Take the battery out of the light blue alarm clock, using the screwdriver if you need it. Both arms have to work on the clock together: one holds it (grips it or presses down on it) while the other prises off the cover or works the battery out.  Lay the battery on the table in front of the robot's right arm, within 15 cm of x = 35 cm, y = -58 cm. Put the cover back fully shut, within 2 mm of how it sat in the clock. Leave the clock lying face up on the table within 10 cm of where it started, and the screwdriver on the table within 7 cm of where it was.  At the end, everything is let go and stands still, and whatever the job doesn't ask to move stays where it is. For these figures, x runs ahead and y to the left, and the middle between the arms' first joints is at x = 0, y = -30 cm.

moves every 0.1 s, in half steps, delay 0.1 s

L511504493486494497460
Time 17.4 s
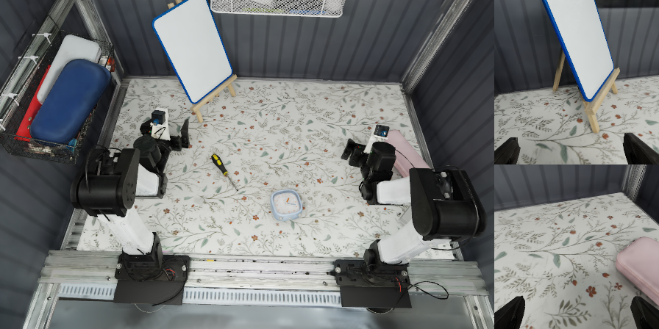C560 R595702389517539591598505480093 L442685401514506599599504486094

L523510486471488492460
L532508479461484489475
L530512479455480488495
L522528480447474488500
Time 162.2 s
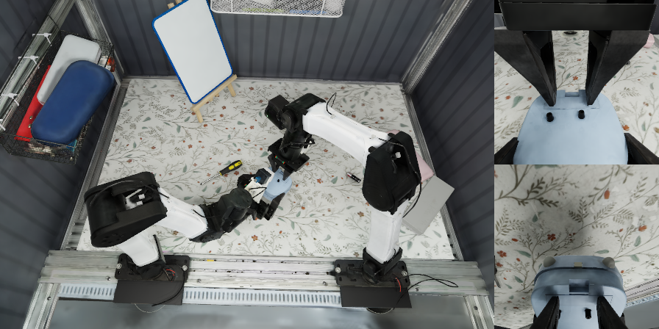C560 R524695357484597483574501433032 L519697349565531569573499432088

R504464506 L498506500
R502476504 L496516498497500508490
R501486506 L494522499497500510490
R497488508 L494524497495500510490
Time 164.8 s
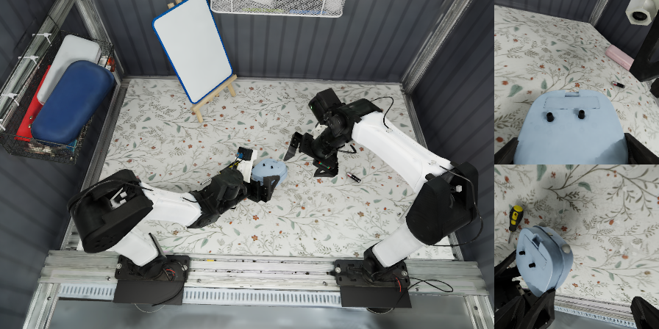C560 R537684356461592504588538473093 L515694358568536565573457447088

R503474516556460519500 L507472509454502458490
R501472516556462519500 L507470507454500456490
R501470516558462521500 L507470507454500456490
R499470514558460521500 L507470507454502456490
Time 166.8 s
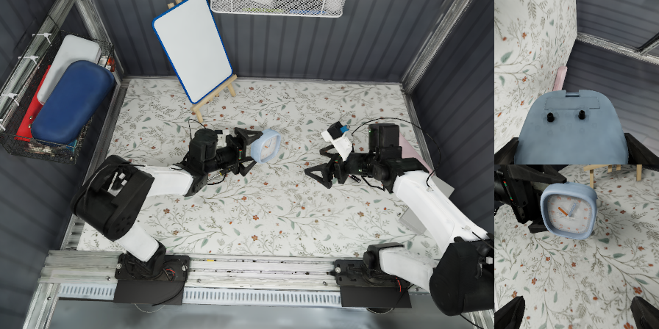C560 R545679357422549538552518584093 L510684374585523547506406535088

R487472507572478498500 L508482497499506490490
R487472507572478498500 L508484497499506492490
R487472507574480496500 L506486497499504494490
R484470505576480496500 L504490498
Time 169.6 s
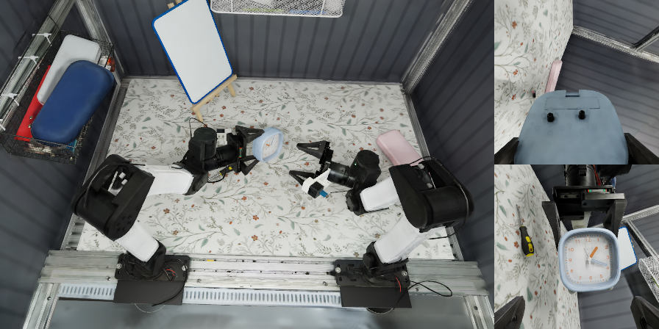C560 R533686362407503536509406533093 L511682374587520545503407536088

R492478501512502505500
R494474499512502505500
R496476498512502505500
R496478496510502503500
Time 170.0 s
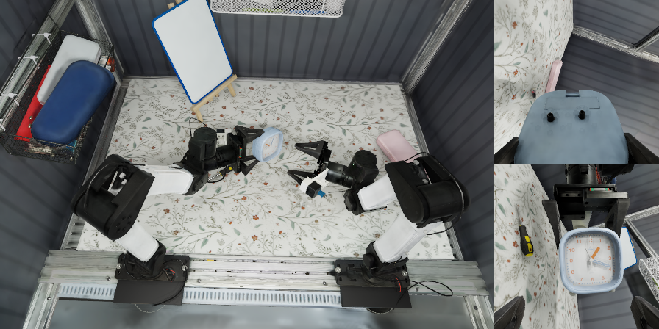C560 R532686363407503537509406532093 L511682374587520545503407536088

R494480497508502503500
R496484496506502503500
R498486498506502503500
R502488498
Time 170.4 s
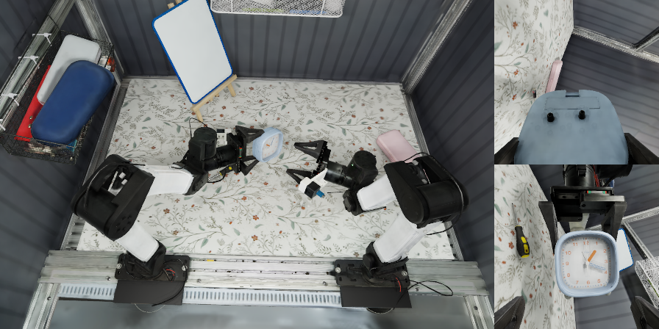C560 R532685363407501537510405528093 L511682374587520545503407536088

R502494496
R500500496
R500502496
hold
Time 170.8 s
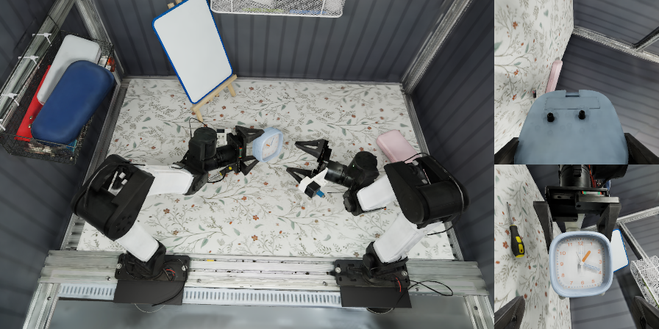C560 R532684363407499538511404527093 L511682374587520545503407536088

hold
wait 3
R484498503500502496500
R469494509499506494500
R455494514499510494500
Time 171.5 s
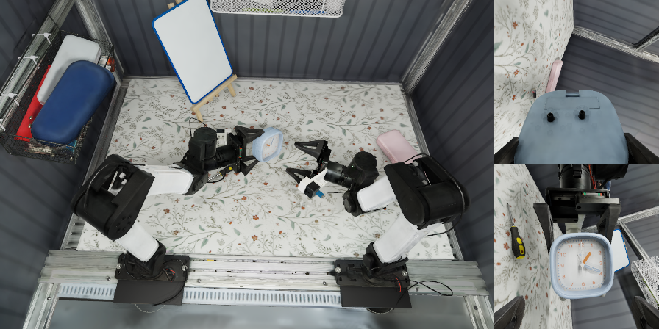C560 R530683362407500538511405527093 L511682374587520545503407536088

R454496526499514492500
R459500536499516490500
R465500537499516490500
R479500532501512492500
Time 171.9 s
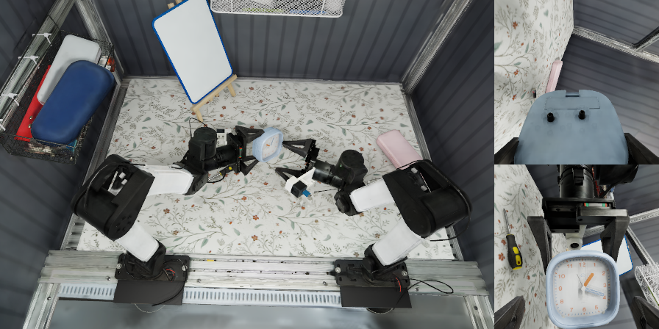C560 R521682363409503540509404528093 L511682374587520545503407536088

R485504531501510494500
R489506531502508496500
R488504527504504496500
R490506523
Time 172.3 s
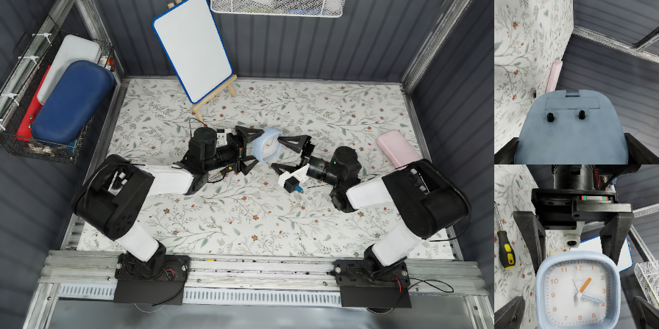C560 R520681366410504544509404527093 L511682374587520545503407536088

R492504521
R492500519500500496500
R494500519497500494500
R493502517493498491500
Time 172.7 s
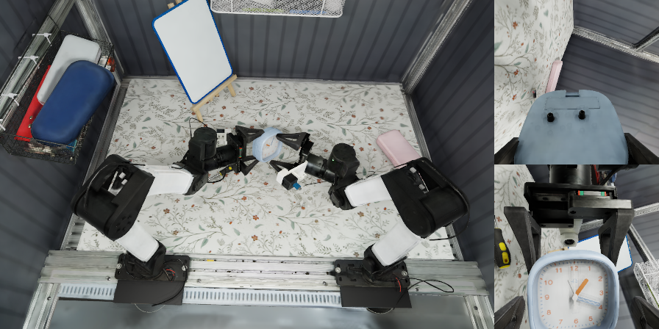C560 R519681367410504544509404527093 L511682374587520545503407536088

R491500515491496489500
R493498513489494487500
R493498513489494485500
R495500510493494489500
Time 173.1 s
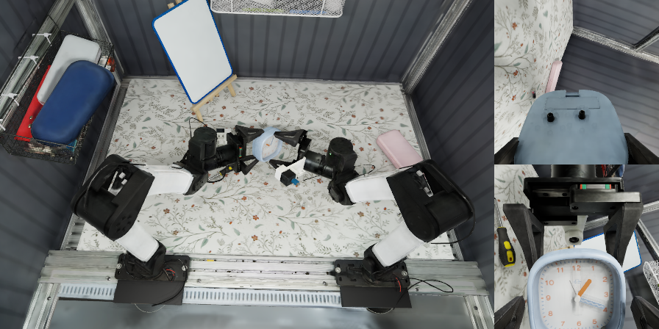C560 R518681369411511543505406533093 L511682374587520546503407535088

R497502506497496492500
R498500504500496496500
R498498504
R498496504
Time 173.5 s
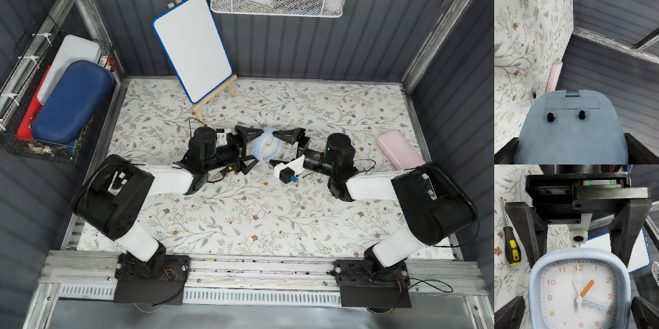C560 R518682369411515542501407537093 L511682374587520546503407536088

R498494504
R498494502
R498494500
R498496500
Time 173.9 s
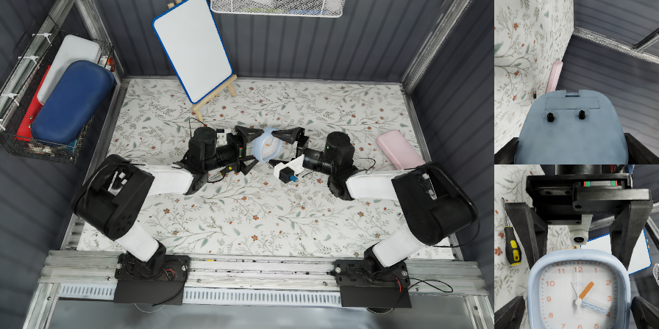C560 R517682370410516541500407537093 L511682374587520546503407536088

hold
hold
hold
hold
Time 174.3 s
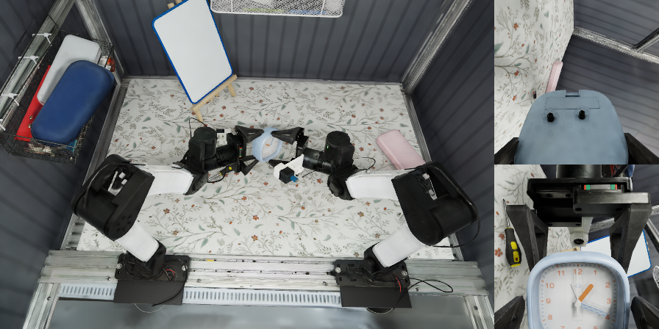C560 R517682369410516540500407536093 L511682374587520546503407536088

R500498502502500500492
R500498502502500500492
R500498502502500500484
R502498502500500500492
R500498502500500500492
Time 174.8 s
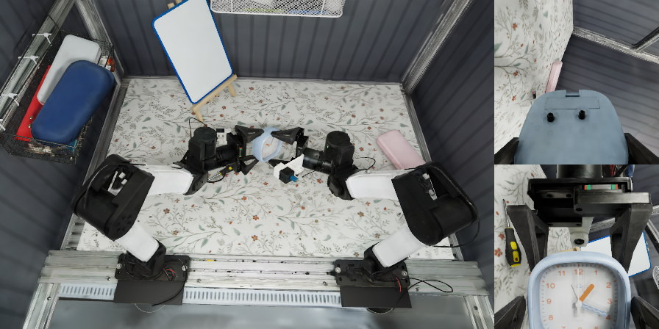C560 R517682369410516540500407536091 L511682374587520546503407535088

R500498500500500500492
hold
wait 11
R502500500500500500514
hold
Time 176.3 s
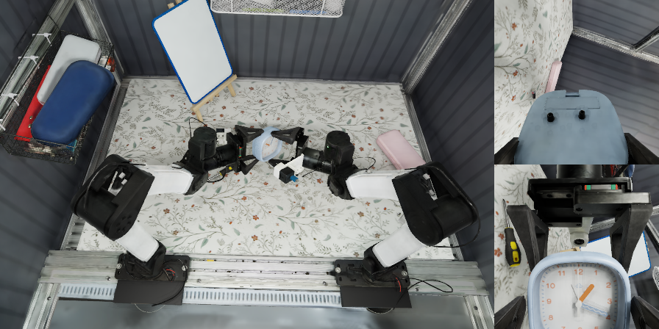C560 R517681369410516540499407536091 L511682375587520546503406535088

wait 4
R498502504
R496502504
R495502506
R495502508
R495502508
R495504508
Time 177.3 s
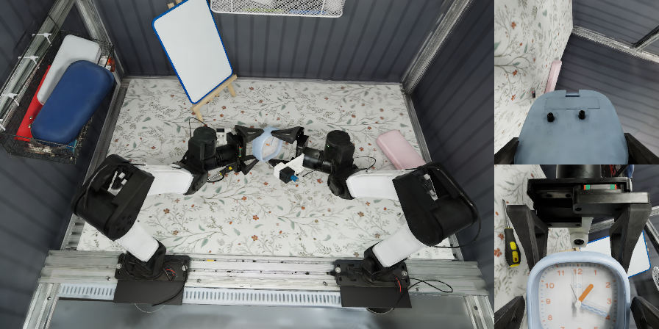C560 R517681369410516540499407536093 L511681374587519545503406535088

R495504506 L498504500
R495504506 L498506500
R495506506 L500506500
R495506506 L500504500
R497504506 L500504500
R498504504 L500504498
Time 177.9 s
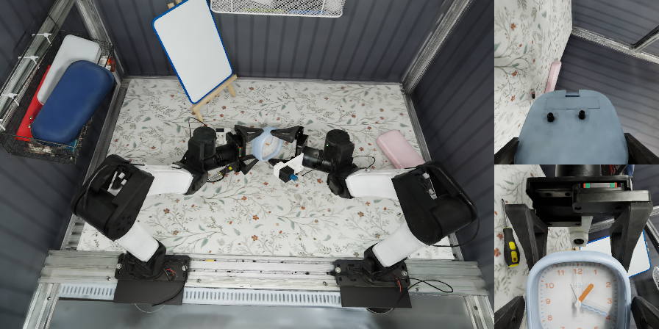C560 R517681370410516540499407536093 L511681375587519546502406535088

L500504498
hold
hold
hold
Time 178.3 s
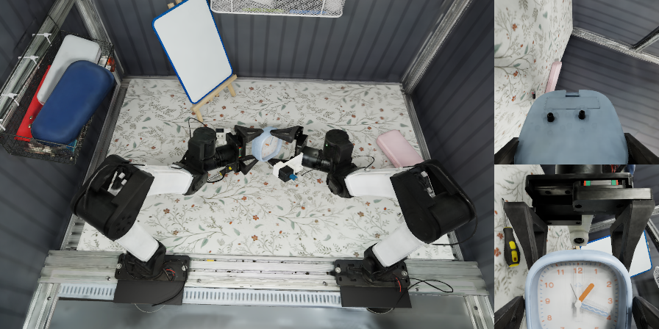C560 R517682370410516540499407536093 L511682375587520546503406535088

hold
R500498500500502502492
R500498500500500502492
R500498500500502500484
R502498500500502500492
R500498500500502500492
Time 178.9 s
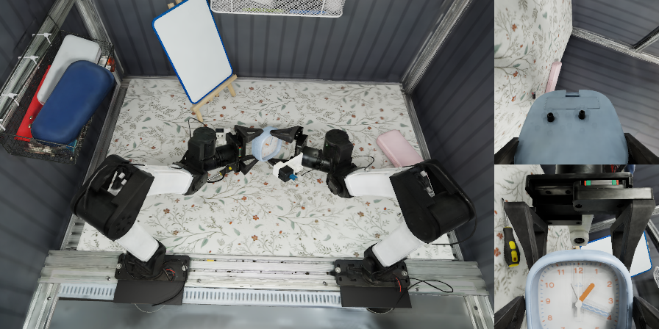C560 R517682370410516540499407536091 L511682375587520546503406535088

R502498502500502500492
hold
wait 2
L502502498500502500514
L502502500500502500507
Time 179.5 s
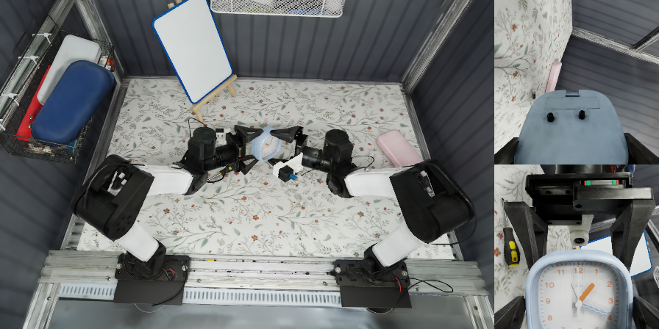C560 R517682370410516540499407536091 L511682375587520546503406535088

L502502498500502500506
hold
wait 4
L485498493
L471494484
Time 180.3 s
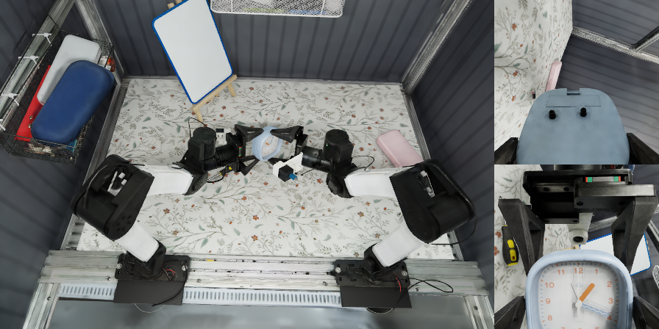C560 R517682371410516541500407536091 L511682374587520546503406535093

L456490476
L447486472
R501500490494506503490 L435482469
R503504484484514503490 L425484466500496502500
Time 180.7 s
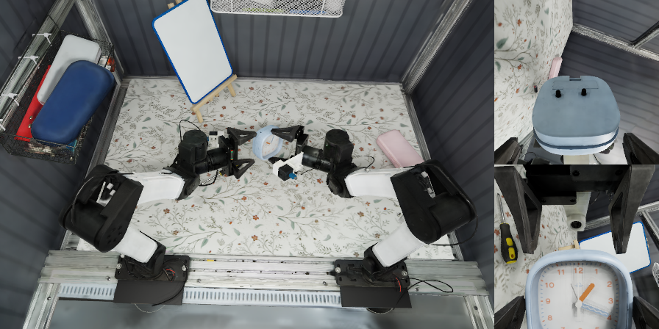C560 R517681372411516543500407536091 L505680370588519544502406535093

R504506480478518502490 L425486466
R502510480474520502490 L423490470498490504500
R504516482470524501490 L422496475496482504500
R507526483468524501490 L424502478494478504500
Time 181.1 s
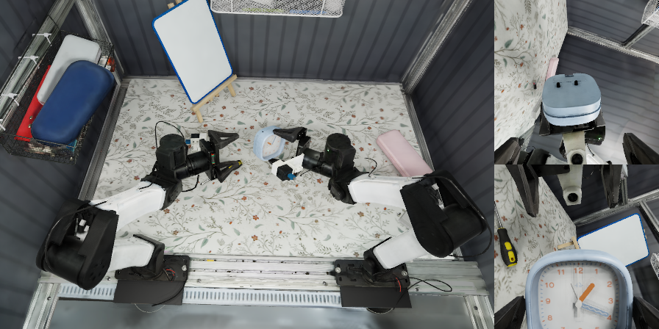C560 R518679369415517550507410543091 L491675365586517549500406533093

R509530483466526499490 L418502485492472505500
R511530485464528499490 L413504489492466505500
R509530485466528499490 L419508491492466505500
R511530483466528499490 L417510491490464503500
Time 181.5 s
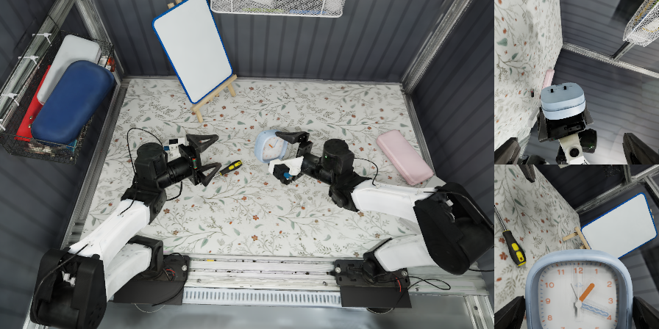C560 R518679366421522557514416552091 L479672362579515559495405531093

R513534483466528499490 L413512495488460503500
R513534483466526499490 L415514497488460503500
R513532483466528499490 L413512493486460501500
R513530483466530497490 L409516494486458501500
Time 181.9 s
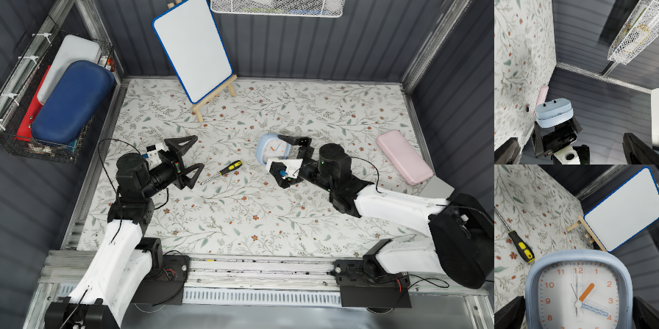C560 R519680364429529563522423560091 L467669360568514572490404528093

R511526483468528499490 L415516493486462501500
R513518485468532499490 L447516492486476499500
R511510487466536501490 L477516494488490499500
R511504485464538503490 L494510497492496501500
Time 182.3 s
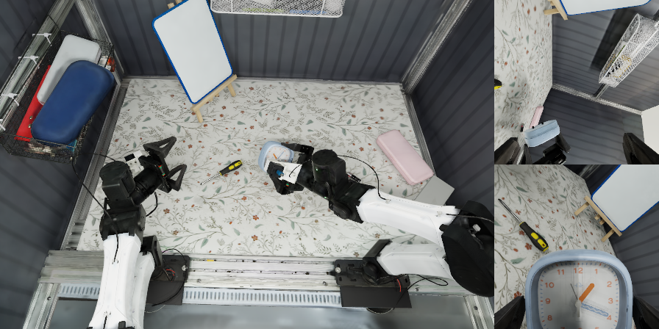C560 R521684360438541567530433568091 L455670359554517583485406529093

R513504483462540503490 L496502500
R518510480458542504490 L494498501
R520514478458544502490 L492496503
R520516476458544502490 L492494503
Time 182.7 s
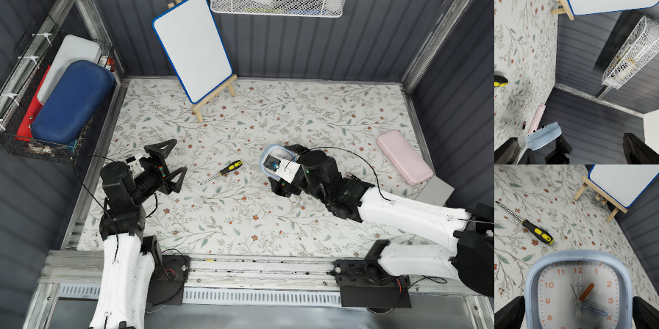C560 R521683357449551570545446572091 L455672359554519582484407532093

R520516474458544500490 L494492503
R522520474458544500490 L494492503
R522526474456544498490 L494490504
R524532472455544496490 L496492504
